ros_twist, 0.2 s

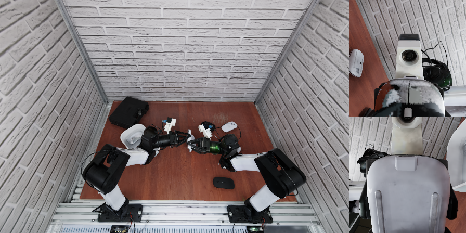R 266 -19 201, 11 99 4, 32 1 -95, 56. L 298 -7 212, 18 -98 2, -31 -4 95, 56. Camera -118 60 881, 63 -1 -77, 0 -100 1

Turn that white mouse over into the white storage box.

right_twist: {linear: {x: 0.000, y: 0.000, z: 0.000}, angular: {x: 0.00, y: 0.00, z: 0.00}}
right_gripper: {position: 0.049}
left_twist: {linear: {x: 0.003, y: -0.003, z: -0.003}, angular: {x: 0.01, y: 0.01, z: 0.02}}
left_gripper: {position: 0.044}
